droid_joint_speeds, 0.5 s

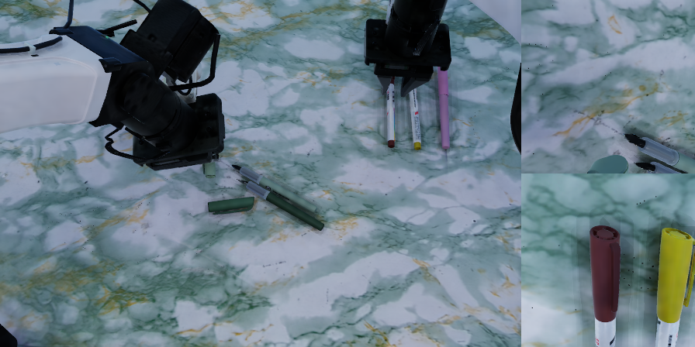R joints 23 138 119 -72 0 22, 430 -121 31, -1 0 -100, 1 -100 0, 22. L joints -30 91 52 -29 7 -40, 284 111 56, 24 -29 -93, 9 -94 32, 17. Camera -109 9 707, 49 5 -87, 10 -100 0

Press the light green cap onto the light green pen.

[0.25, -0.20, -0.20, -0.01, 0.00, -0.39, 0.77, 0.23, -0.07, -0.27, 0.61, 0.06, -0.48, 1.00]
